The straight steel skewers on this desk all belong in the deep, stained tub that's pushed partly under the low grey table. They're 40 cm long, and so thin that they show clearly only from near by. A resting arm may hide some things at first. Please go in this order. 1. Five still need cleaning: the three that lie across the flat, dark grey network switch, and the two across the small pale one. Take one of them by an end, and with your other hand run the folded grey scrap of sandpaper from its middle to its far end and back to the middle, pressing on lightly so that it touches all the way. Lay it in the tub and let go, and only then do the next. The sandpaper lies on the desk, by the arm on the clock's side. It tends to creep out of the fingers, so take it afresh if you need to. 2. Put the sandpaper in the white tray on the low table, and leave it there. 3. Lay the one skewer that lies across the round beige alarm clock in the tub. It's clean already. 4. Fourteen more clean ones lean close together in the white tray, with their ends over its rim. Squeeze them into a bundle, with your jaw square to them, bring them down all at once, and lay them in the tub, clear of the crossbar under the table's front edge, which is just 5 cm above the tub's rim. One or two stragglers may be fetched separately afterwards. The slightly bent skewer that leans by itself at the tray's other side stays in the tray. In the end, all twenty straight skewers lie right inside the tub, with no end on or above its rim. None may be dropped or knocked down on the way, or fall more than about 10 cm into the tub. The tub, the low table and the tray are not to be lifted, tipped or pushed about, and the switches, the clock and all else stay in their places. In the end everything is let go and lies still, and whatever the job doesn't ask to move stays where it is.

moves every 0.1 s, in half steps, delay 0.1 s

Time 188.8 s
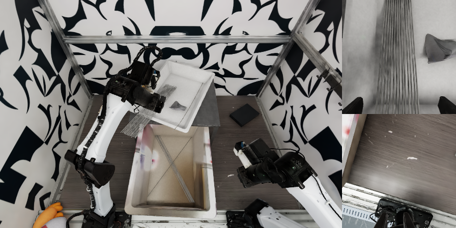C553 R570672309492596525595499532020 L482644376523584549591500459090

L499542502484502507500
L498538499484502507500
L497536498486502508500
L498536499486502508500
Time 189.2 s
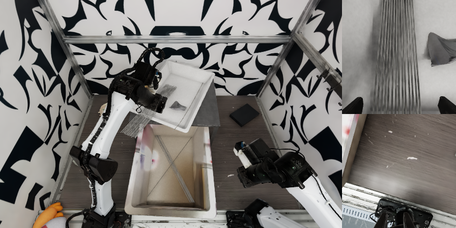C553 R570672309492596525595499532020 L483647378522586547591500459090

L497540501484502507500
L497540501484502507500
L497540498484502507500
L496534495486502508500
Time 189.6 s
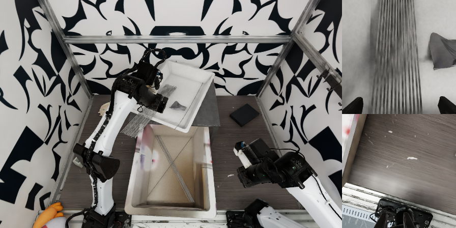C553 R570672309492596525595499532020 L484649379521587545591500459090

L495528493487502506500
L493524492490502506500
L493522492490502506500
L494524490490502506500
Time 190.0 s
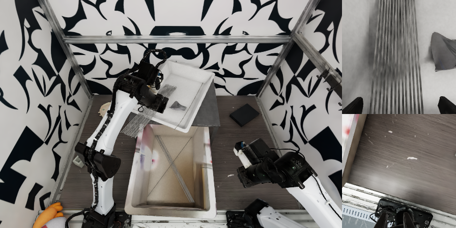C553 R570672309492596525595499532020 L484650379520587544591500458090

L493524492490502506500
L493522492490502506500
L495520493491500504500
L498516496492500502500
L499508497
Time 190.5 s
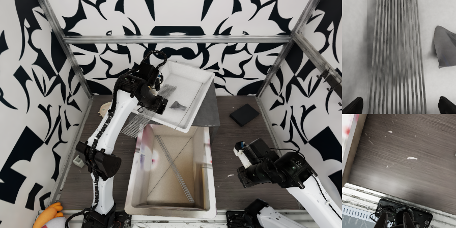C553 R570672309492596525595499532020 L483652378519590540591500458090

hold
L500494500
L502492501
L502492501
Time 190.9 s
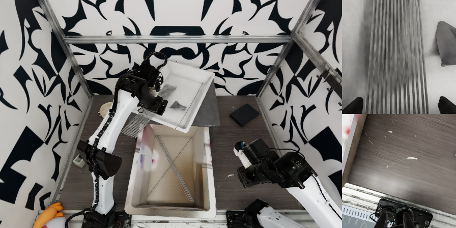C553 R570672309492596525595499532020 L483653378518590539591500458090

L501494503
hold
hold
hold
L496500502502500501480
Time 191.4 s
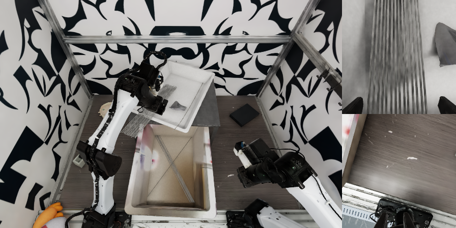C553 R570672309492596525595499532020 L483653378519590539591500458090

L494502503502500501480
L495504504502500501471
L496504502500500500481
L499504502500500500474
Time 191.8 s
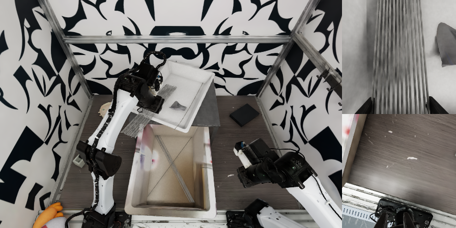C553 R570672309492596525595499532020 L482653378518590539591500458053

L499504502502500501484
L501504503502500501484
L499504502502500501491
L500502500502500501493
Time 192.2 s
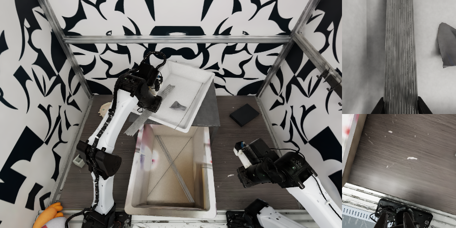C553 R570672309492596525595499532020 L482653379519590539591499458035

L499502497500500500494
L499502495499502502494
L497502494497502501504
L497502494
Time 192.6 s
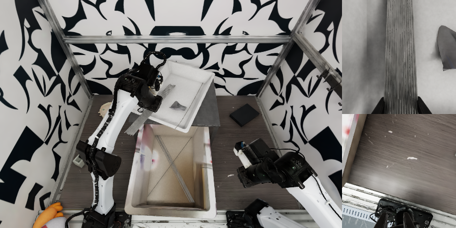C553 R570672309492596525595499532020 L483653379519590540591500458035

L498490492503500499500
L496478491509500496500
L494466490513500494500
L494456490516500493500
L499458495516500493500
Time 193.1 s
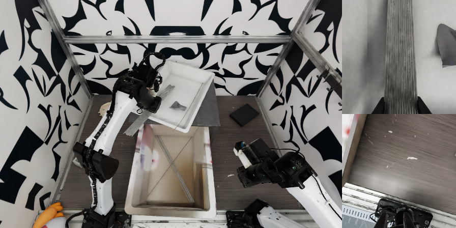C553 R570672309492596525595499532020 L482653377520589541591500458035

L502458504516500493500
L505460507516500493500
L505462512516500493500
L506462510516500493500
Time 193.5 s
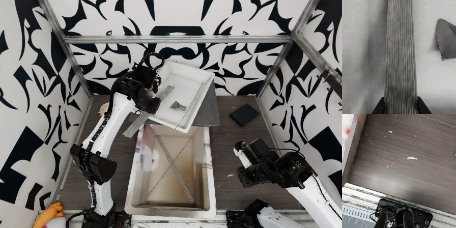C553 R570672309492596525595499532020 L481653376520589541591500458035

L506462510516500493500
L506464510514500492500
L502470508510500494500
L503480506506500497500
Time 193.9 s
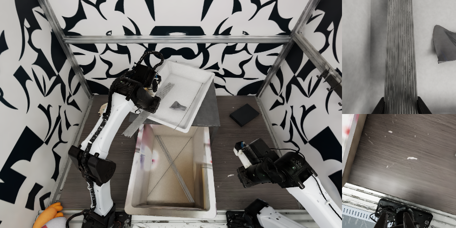C553 R570672309492596525595499532020 L481649377522586545591500457035

L501488505
L502494504
hold
hold
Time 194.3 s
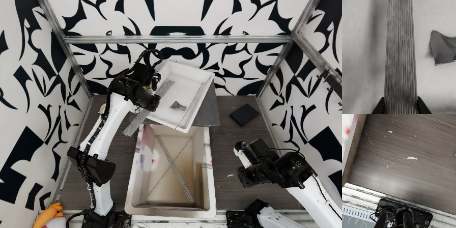C553 R570672309492596525595499532020 L482648378522585547591500457035

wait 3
L500504500
L499504502
L490490478505500496500
L479476453511500493500
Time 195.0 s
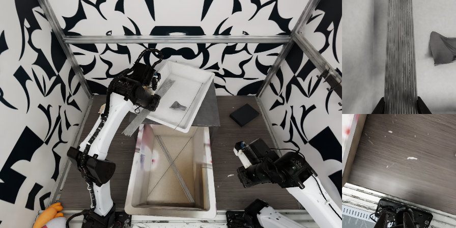C553 R570672309492596525595499532020 L482647378523585548591500457035

L473468438516500493500
L471458427518500492500
L473462427518500492500
L473486424510500494500
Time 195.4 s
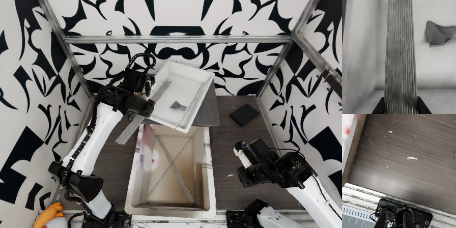C553 R570672309492596525595499532020 L476642366526580554591500458035

L485502447505500496500
L487508446
L489512440501502498500
L482518423
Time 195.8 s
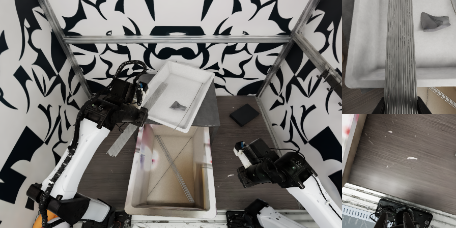C553 R570672309492596525595499532020 L472641355527579555590500456035

L484510435
L479508432501498498500
L476518430
L472528417496498502500
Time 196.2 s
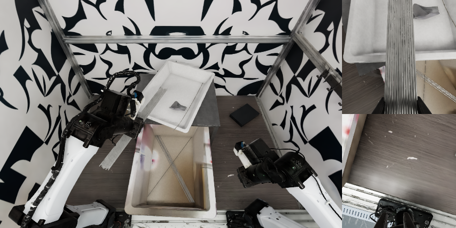C553 R570672309492596525595499532020 L470640344530576558589499454035

L476524433495498504500
L475524432494496503500
L473528431493496505500
L469536417490496506500
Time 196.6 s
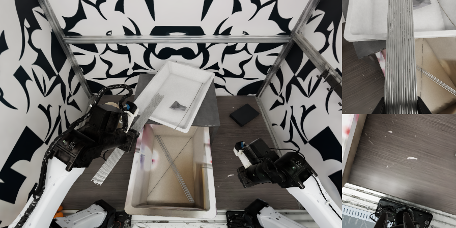C553 R570672309492596525595499532020 L467639333532574559588499453035

L472534433490496506500
L470530432493494505500
L469534431492492507500
L469538422491494508500
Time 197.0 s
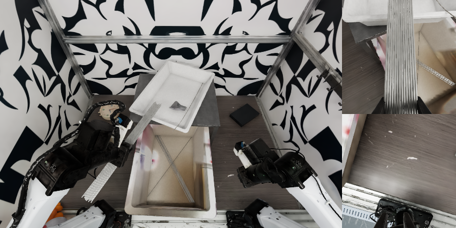C553 R570672309492596525595499532020 L464640320535573559587498451035

L467540430491492508500
L469544442490488510500
L477550459487484514500
L489556471486482515500
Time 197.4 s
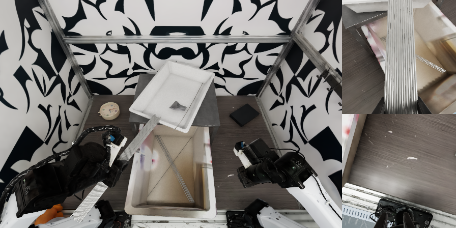C553 R570672309492596525595499532020 L462641307541573556583496445035

L506568482486478515500
L518580489487478518500
L519574499490478517500
L528574504490480517500
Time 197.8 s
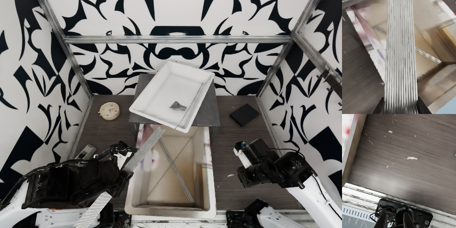C553 R570672309492596525595499532020 L466650302537579550584495446035

L538570506492484514500
L552576502490490513500
L547562502493492512500
L549566508492496509500
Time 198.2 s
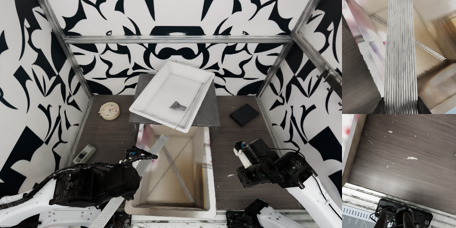C553 R570672309492596525595499532020 L473659302530583547587497450035

L552570510489498507500
L556582512485500510500
L542568511488500509500
L542566520491504508500
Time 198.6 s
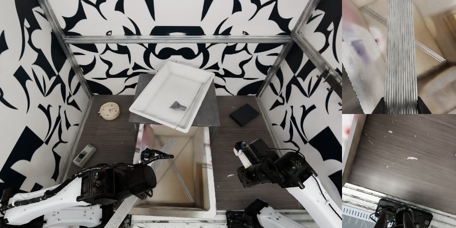C553 R570672309492596525595499532020 L481668304527586542588496452035

L541570529491506508500
L544578540488508509500
L536570530490510510500
L537570528489512507500
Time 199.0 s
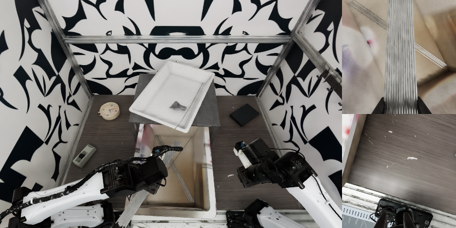C553 R570672309492596525595499532020 L487675309526588539588495452035

L539570532490512506500
L541580540488510509500
L530572531488508509500
L527568534491508508500
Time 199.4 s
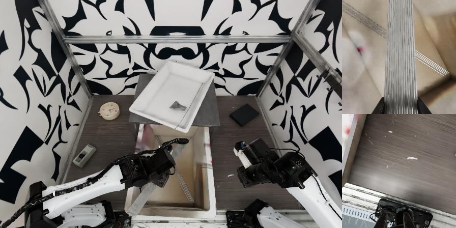C553 R570672309492596525595499532020 L494685316526591533586494450035

L521566543492506507500
L522574554491504508500
L518580561496504507500
L518576561502504504500
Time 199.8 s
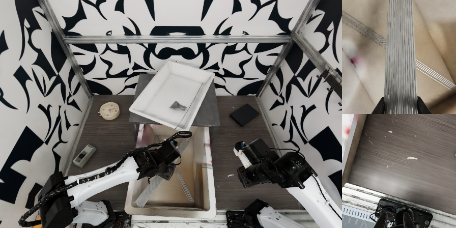C553 R570672309492596525595499532020 L498693325524592530586493450035

L514562552508504502500
L512566539513502501500
L510568527516502500500
L504566521519500499500
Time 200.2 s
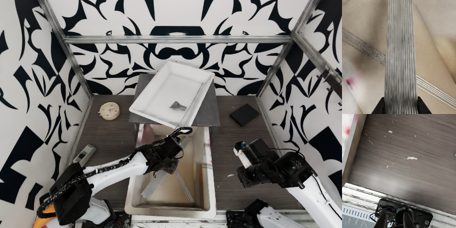C553 R570672309492596525595499532020 L502700332528590534586493449035

L501550519515498502500
L501540519516498500500
L502536517516498500500
L497542510515498502500
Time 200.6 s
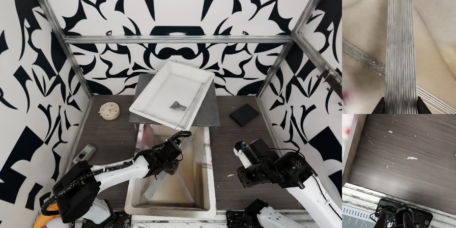C553 R570672309492596525595499532020 L503705336531586541586494449035

L494544506513500505500
L495542504513500505500
L494538506513498505500
L494538506511498504500
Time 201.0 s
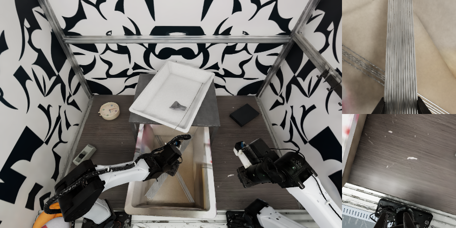C553 R570672309492596525595499532020 L504708337532582546585495448035

L493534505509498505500
L490530501506498506500
L488526497505498507500
L486526496502498508500
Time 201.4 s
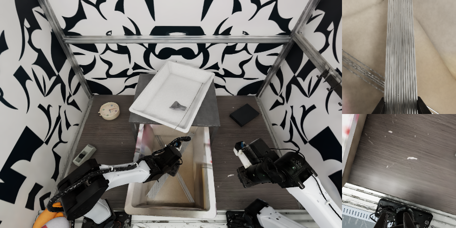C553 R570672309492596525595499532020 L506709338534580549586495448035

L483528493501498510500
L482530492500498512500
L483526493498500511500
L489516496500500507500
